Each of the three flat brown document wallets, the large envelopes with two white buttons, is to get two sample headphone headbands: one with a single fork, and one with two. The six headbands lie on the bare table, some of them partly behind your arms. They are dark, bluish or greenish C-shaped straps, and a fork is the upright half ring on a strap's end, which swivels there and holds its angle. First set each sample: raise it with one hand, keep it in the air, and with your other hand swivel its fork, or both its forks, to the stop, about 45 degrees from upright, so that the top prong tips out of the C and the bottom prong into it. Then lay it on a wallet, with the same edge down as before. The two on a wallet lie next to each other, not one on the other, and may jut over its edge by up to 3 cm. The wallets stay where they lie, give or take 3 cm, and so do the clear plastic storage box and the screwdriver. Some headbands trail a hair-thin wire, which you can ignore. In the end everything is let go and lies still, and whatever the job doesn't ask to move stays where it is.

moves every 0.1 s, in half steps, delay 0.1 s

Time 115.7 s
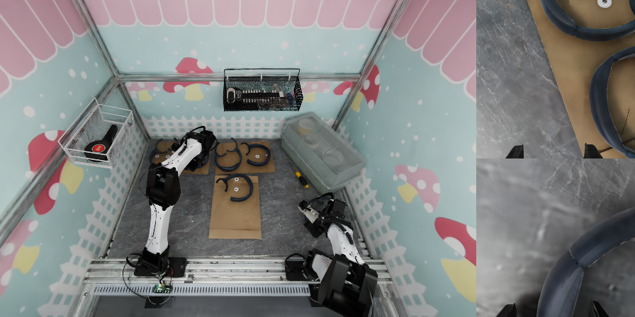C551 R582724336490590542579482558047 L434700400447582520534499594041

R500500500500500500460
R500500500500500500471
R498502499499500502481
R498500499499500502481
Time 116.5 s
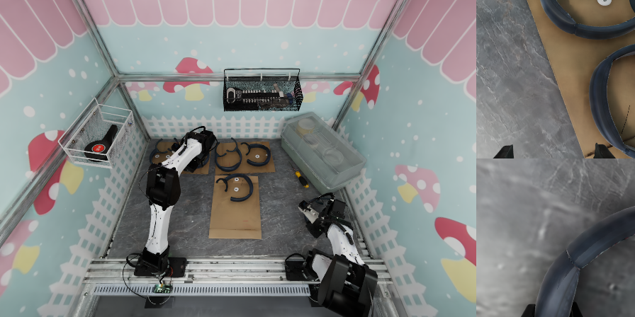C551 R582723335490590542579482558020 L435700399447583520536500593062

R466416495506486497490 L523456483497534498500
R453426489501482498490 L519448488499532497500
R442442481495480497490 L516448488501530498500
R438452476493478496490 L516452488501532498500
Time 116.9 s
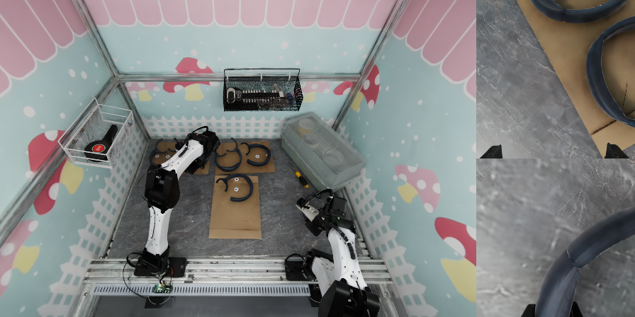C551 R577713336488588545574478563020 L439698397450584523548504588070

R440454480493478496490 L517458487499530497500
R440454491497474494490 L519456483499534497500
R438454504498468492490 L523450483499538497500
R435460521499464493490 L525446480499542497500
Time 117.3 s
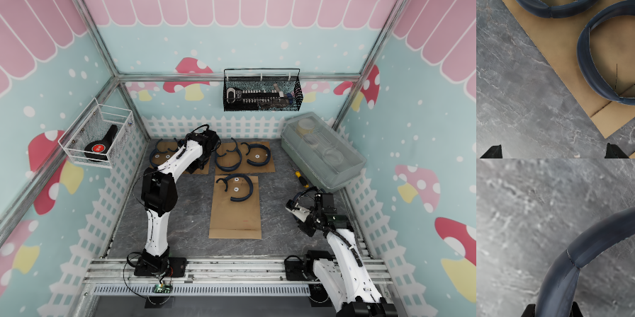C551 R564706332480590539558479578020 L442693395455585528561507579070

R439464534499462493490 L527444481499544497500
R439472546502462492490 L525446480499546497500
R435472553507458492490 L525450480499546497500
R431472557511454493490 L525452480499546497500
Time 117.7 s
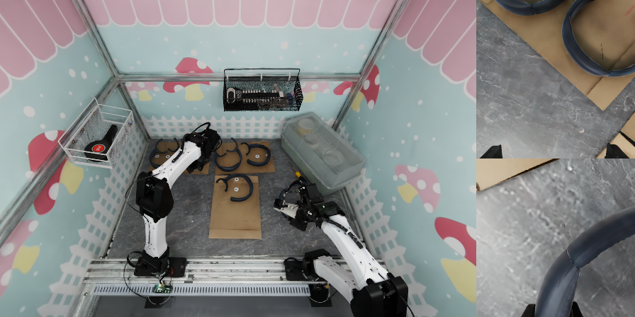C551 R553703334475593527539484591020 L446687392462586533576509565070

R426466561515452495490 L525452480500546496500
R423464562515450495490 L526452478500546496500
R421466559512448495490 L526452478500546496500
R421468554512448495490 L528452479502546497500
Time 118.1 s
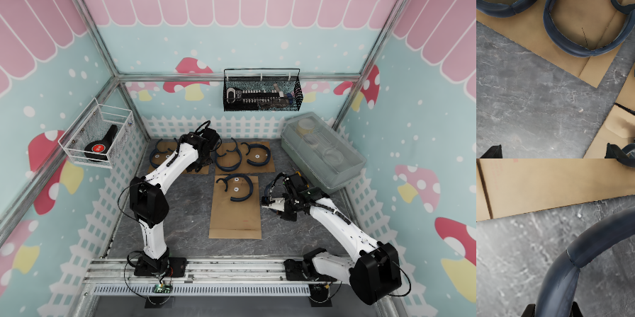C551 R541701340472594520515483597020 L450682388470588537587510548070

R420470549510446494490 L527454476502546497500
R418472543509446496490 L525456475502548497500
R416474539507446495490 L525456475502548497500
R416480535505446496490 L525456475503548495500
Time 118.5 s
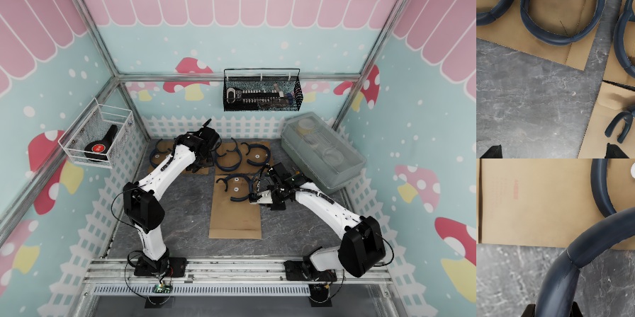C551 R529698348471595515488481597020 L454677385479589541596510528070

R415482532503444495490 L526456474503546495500
R416486530503444495490 L526458474503546495500
R418486527503444495490 L526458471502546497500
R444490514501458498490 L517466478504536498500
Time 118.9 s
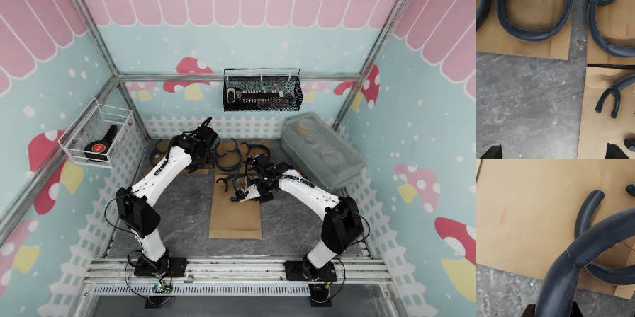C551 R515696354472595509463480591020 L458673381489590543599508507070

R450490511499460497490 L516466479505534496500
R456490509499464497490 L515464481506532494500
R448490514499464497490 L515464481506530494500
R461496508498472499490 L511468485506524494500
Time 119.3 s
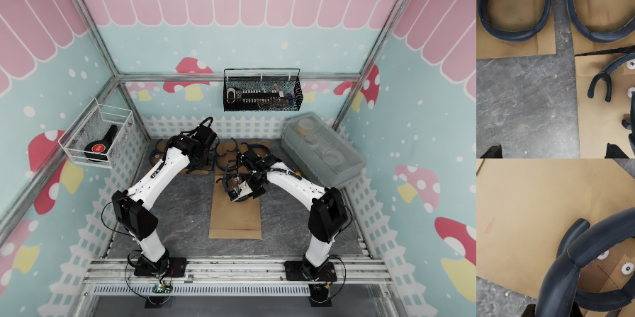C551 R507695357472596505447480582020 L460671378496591542599508492070

R471498502498474499490 L511468488507520495500
R477498501498478499490 L510468490507518495500
R470496504498478499490 L510466490508518493500
R470496504498480499490 L509464492508516493500
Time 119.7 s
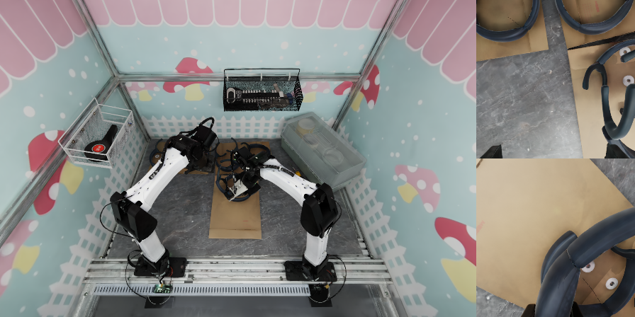C551 R502695359473596503438481576020 L461671376499592540598508484070

R476498502498482499490 L508460493511516493500
R478498502498482499490 L508460493511514493500
R480498503497484501490 L508460493511514493500
R479498504497484501490 L508462493511512493500
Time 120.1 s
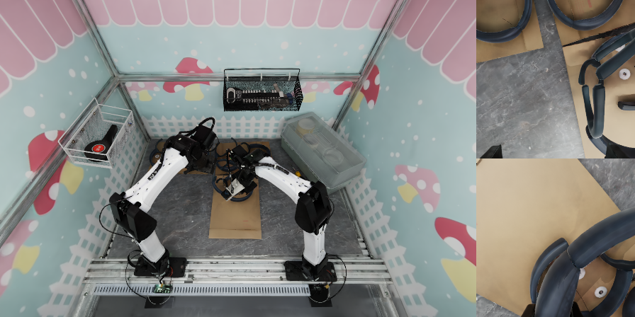C551 R499695359474597501433481572020 L462670375501592539597508479070

R486500501497488501490 L506464497512510491500
R489500496497490501490 L504464498512508491500
R491500495497492501490 L503466499511506493500
R493500496497494501490 L503468499511504493500
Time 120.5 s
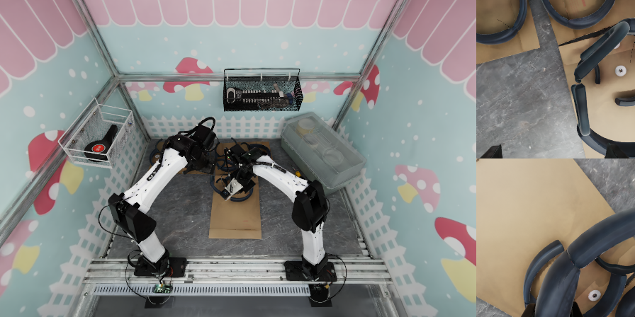C551 R497694360474597500430481569020 L463669374503592539597507475070

R494500499 L502470501511504493500
R493500501 L503472502511504493500
R493500501 L502480504510502494500
R496500500 L503492506506502497500
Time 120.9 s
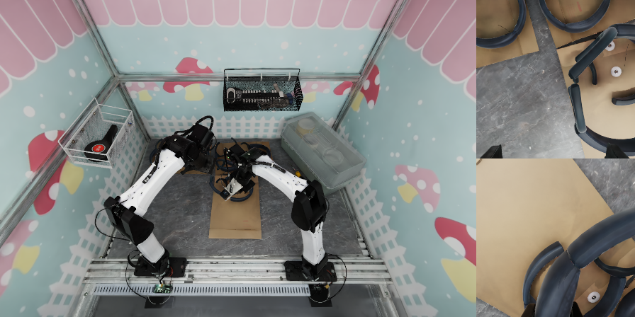C551 R497694360474597499429482568020 L463665374506590542596506474070

L503504506
L502508505
L501510503
L500510500
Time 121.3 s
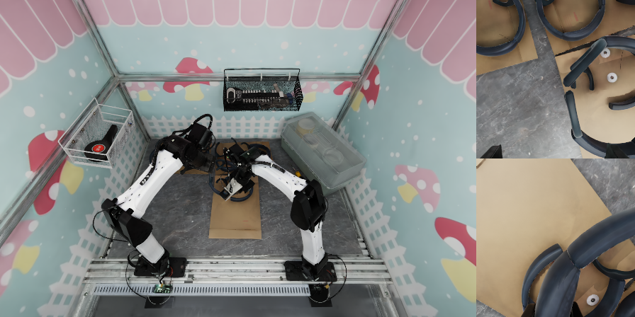C551 R496694360474597498428482567020 L463664374508589545596505473070

L500510500
L500508500
L500506500
L500506500
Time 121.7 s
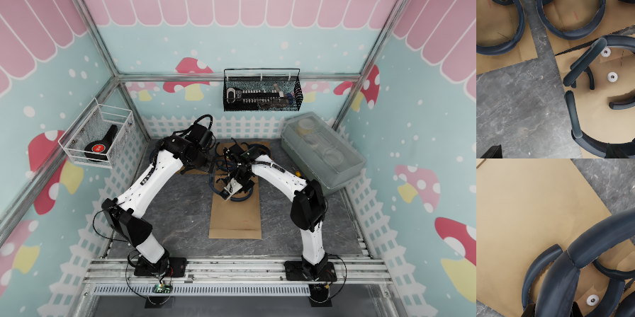C551 R496694360474597498428482567020 L463664374507589545596505473070

L500506500
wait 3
L503530511
L506558522
L509570526
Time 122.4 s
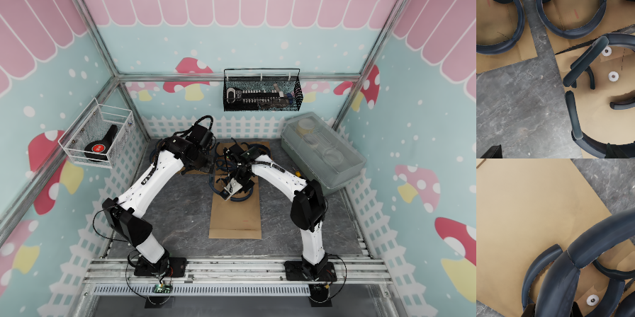C551 R496694360474597498428482567020 L463667375507590543596506473070

L512566536
L515562547506500497500
L511556550507498495500
L509542542506498497500
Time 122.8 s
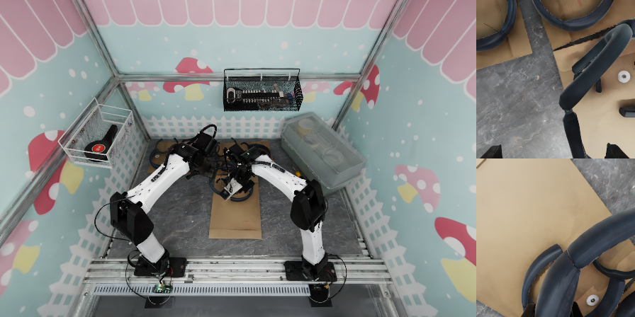C551 R496694360474597498428482567020 L464680378505591541596507472070

L506524533506500497500
L483504518507500495500
L457498503506500497500
L438494488
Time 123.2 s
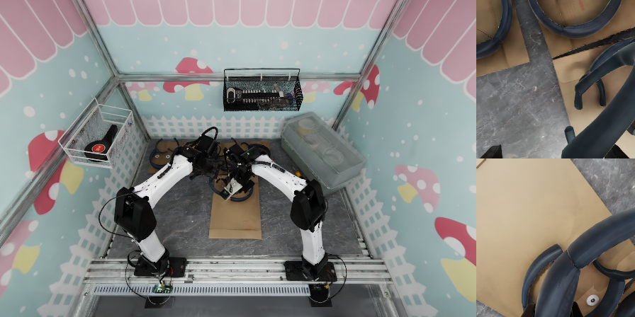C551 R496694360474597498428482567020 L464687381506591541596506473070

L433476480506502497500
R504498500 L427476479507502499500
R509500500 L420486480506500501500
R511502497 L439490486505500503500
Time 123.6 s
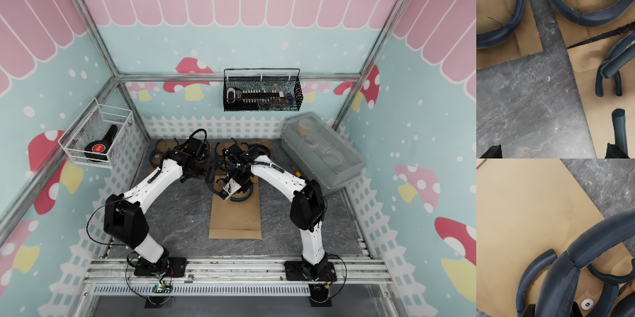C551 R494694360472596498427480566020 L456687379509590542596503473070

R517502498498504495490 L454492492504500509500
R522504501497504494490 L485490505502498513500
R525504500498504492490 L514490515501496514500
R523504499498504492490 L538486526500494512500
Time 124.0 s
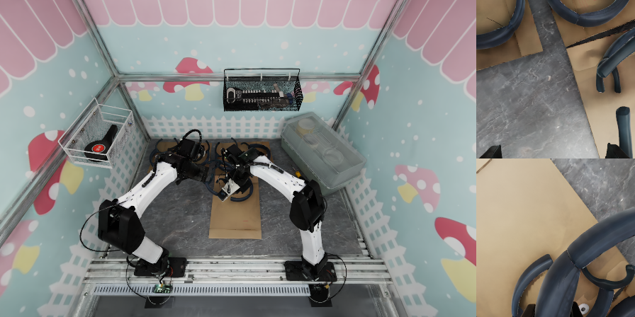C551 R493694359470595498427479565020 L455687378513589543595501470070

R516502500498504495490 L553480532501492510500
R498500496 L554472538502492505500
R484498496502498505490 L552468539502492504500
R482496499503498506490 L523470545501490503500
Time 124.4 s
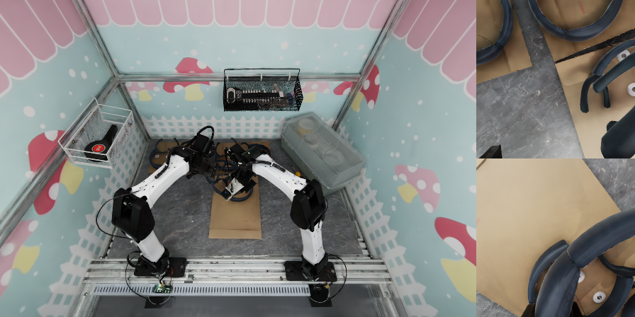C551 R498695360477597497428485568020 L464686384509590543595505469070

R482494499503498506490 L497476546501490503500
R484494500503498506490 L486476545499492502500
R487494499503498506490 L487472548499494502500
R492494498 L489468551
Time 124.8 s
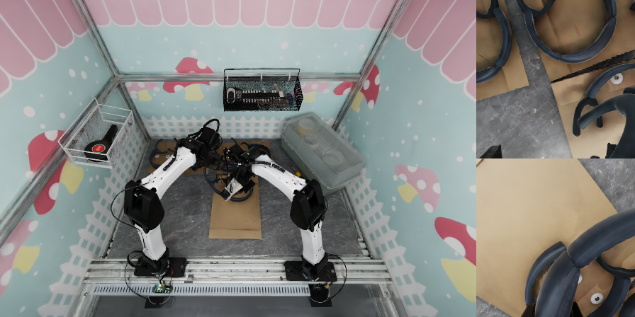C551 R497695361475597499429483568020 L468683391509590543596505471070

R497494494 L491466557
R500494488 L486466557
R501494489 L485464556
R502494488496496500490 L483470541
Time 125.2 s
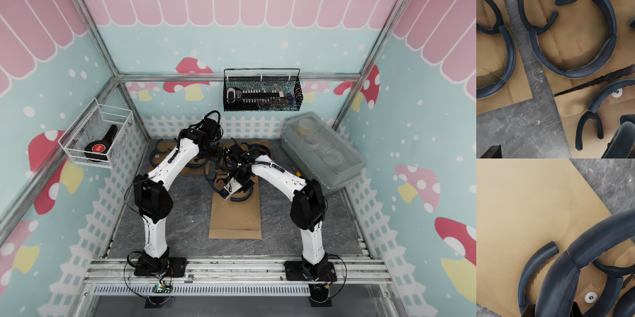C551 R496695362473596501430480569020 L469679398509591541595504470070

R504496484497494498490 L484476537509494500500
R504498481495492497490 L482480504512492500500
R504498481495494497490 L480478475513492501500
R502498485497494498490 L480476475514490499500
